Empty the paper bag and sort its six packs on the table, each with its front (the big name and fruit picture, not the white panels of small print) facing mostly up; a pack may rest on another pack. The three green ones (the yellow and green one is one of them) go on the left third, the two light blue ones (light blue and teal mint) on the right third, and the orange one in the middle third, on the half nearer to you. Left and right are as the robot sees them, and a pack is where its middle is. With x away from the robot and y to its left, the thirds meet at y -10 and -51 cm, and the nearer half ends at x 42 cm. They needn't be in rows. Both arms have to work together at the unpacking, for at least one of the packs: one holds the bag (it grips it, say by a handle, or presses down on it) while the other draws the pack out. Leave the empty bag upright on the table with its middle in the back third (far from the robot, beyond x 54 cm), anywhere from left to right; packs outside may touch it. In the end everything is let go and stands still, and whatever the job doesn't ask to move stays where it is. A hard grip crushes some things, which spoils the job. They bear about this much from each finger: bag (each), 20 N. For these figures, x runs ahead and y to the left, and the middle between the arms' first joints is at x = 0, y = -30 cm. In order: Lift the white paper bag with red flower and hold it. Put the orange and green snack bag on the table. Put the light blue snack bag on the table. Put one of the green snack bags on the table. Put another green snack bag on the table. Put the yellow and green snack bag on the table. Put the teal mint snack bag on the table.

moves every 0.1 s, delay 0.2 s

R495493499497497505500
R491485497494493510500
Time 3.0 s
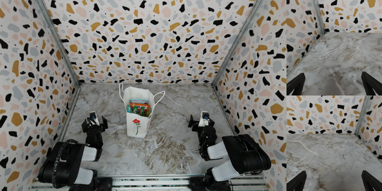C550 R592694374514515598599495486093 L428694369466521592594510532093

R479464495487484524500
R468450495480476536500
R457449491470468545500
R447463483460461551500
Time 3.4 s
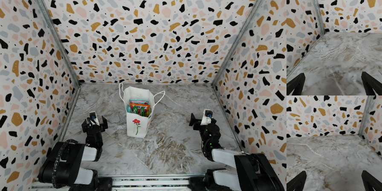C550 R590683374506516599600506493093 L428694369466521592594510532093

R437474476453457555500
R429471471453455557500
R421466470455455558495
R419458470458457558495
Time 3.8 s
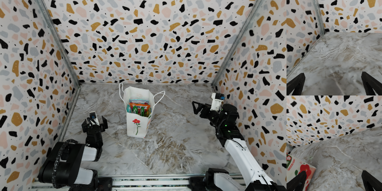C550 R579662375466531589586549516093 L428694369466521592594510532093

R419451472462459556494
R420443474466460555494
R437446480475468544494
R455449485483475534494
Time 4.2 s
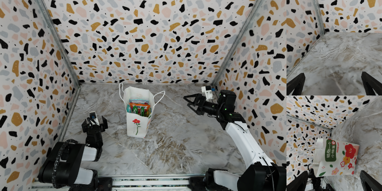C550 R556652371420527554538592511086 L428694369466521592594510532093

R477463488492484521494
R489476491496490512494
R496486493500494506494
R497492495501496503494
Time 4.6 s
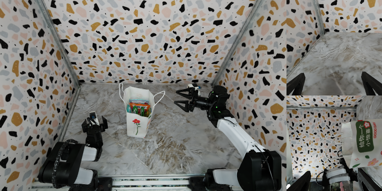C550 R542641368405505532504600497078 L428694369466521592594510532093

R498496496501497501494
R498499497501498500494
R498500498
hold
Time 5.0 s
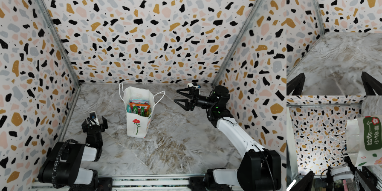C550 R542638367404502529501600497069 L428694369466521592594510532093

hold
hold
hold
hold
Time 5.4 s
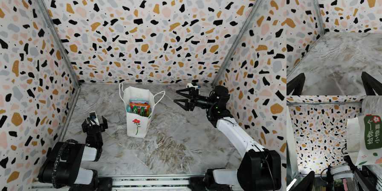C550 R541638366404502528501600497067 L428694369466521592594510532093

R495501504
R489501508500499500500
R479501516500498500500
R472497522502498501500
R467490522504500501500
R465486519505502501500
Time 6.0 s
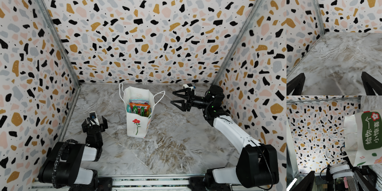C550 R536641368403503524501600493067 L428694369466521592594510532093

R465484516505503501500
R466485516505504501500
R474487516504505501500
R483489514504505501500
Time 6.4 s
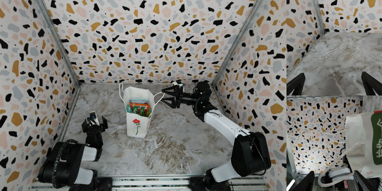C550 R523642372402503520502600494067 L428694369466521592594510532093

R493488512504505501500
R499486509504504502500
R501486507504504502500
R501486506504503502500
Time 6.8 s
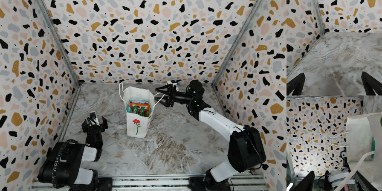C550 R517642374402504521503600494067 L428694369466521592594510532093

R501487505504503502495
R500487504504502501495
R500488504503502501495
R500490503502501501495
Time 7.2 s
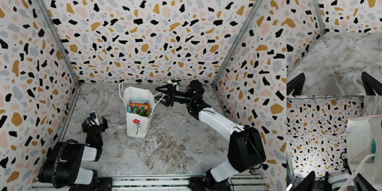C550 R517642375403503523502600495063 L428694369466521592594510532093

R500497501501501500495
R500501500500500500495
R500501500500500500495
R500501499500500500495
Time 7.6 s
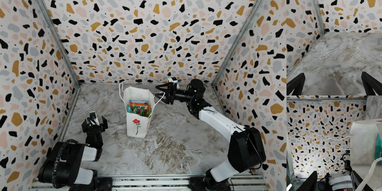C550 R517639376403502525501600498056 L428694369466521592594510532093

R500501499500500500495
R500501499500500500495
R500501499500500500495
R500501499499500500495
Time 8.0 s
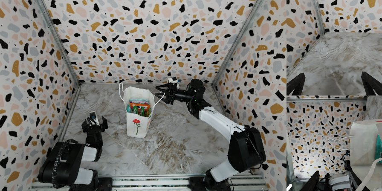C550 R517639376403502525501600498049 L428694369466521592594510532093

R500501499499500500495
R500502499499500500495
R500501499499500500495
R501501500500500500495
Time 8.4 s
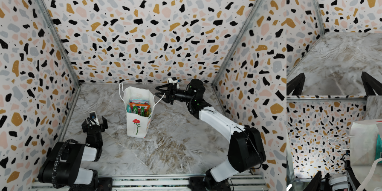C550 R517638376403502525501600498042 L428694369466521592594510532093

R501501500500500500495
R501501500500500500495
R501500500500500500495
R501500500500500500495
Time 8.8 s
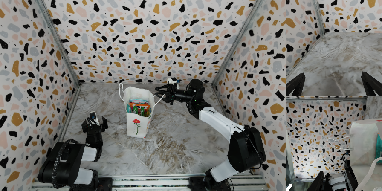C550 R517639375403502524501600497036 L428694369466521592594510532093

R501499500500500500495
R501498500501500500495
R500498500501500500495
R500497500501500500495
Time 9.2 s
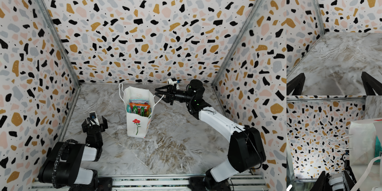C550 R517640375403502525502600496029 L428694369466521592594510532093

R500496500502500501495
R500496500502500501495
R500496500502500501495
R500496500502500501495
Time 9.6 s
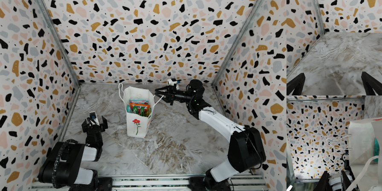C550 R517640375403503525502600495023 L428694369466521592594510532093

R500496500502500501495
R500496500502500501495
R500496500
R500496500502500501508
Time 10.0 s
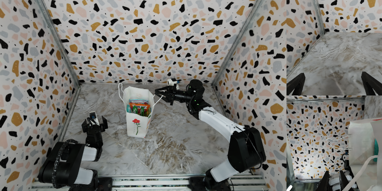C550 R517640376403503525502600495019 L428694369466521592594510532093

R500496500
R500496500
R500496500
R500497500
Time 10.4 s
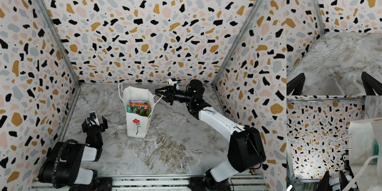C550 R517640376403503525502600496018 L428694369466521592594510532093

R500497499
R500497499
R500497499
R501497499
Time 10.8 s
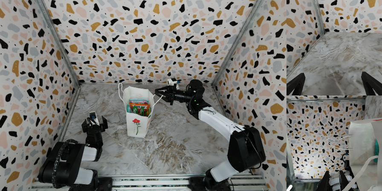C550 R517640376403502525501600496018 L428694369466521592594510532093

R497493500
R494488500
R485475501
R477463502501499502500
R473451505
R475445506501501503500
R493444516501504503500
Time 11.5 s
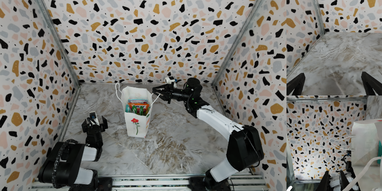C550 R512636376403502524501600496019 L428694369466521592594510532093

R509442525503507504500
R527445536504508504500
R541448545506510504500
R550456550508511503500
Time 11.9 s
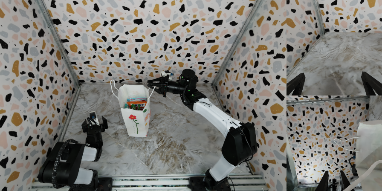C550 R508629382403504526502600491020 L428694369466521592594510532093

R552464549508510502500
R550469547508508502500
R547472543507506501500
R545471540507504501500
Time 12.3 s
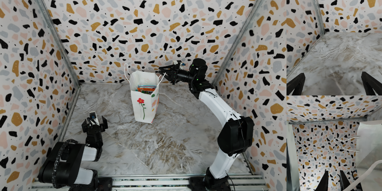C550 R524624403409503541500600492020 L428694369466521592594510532093

R545469539507504501500
R545467538508504501500
R546466538509505501500
R540472530508504500500
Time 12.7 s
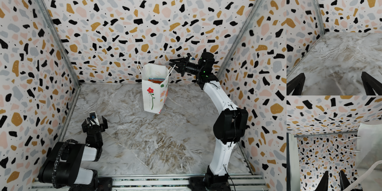C550 R541626422413503549499600491020 L428694369466521592594510532093

R533478523507503499500
R517491505506501498500
R503500491505498498500
R494506482505497497500
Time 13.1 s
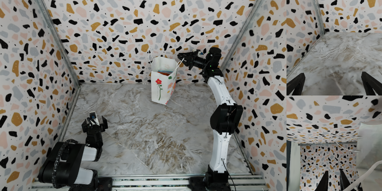C550 R556627437418502557499600495020 L428694369466521592594510532093

R489502477507496498500
R489499479505497498500
R491500485503498498500
R492498489502498498500
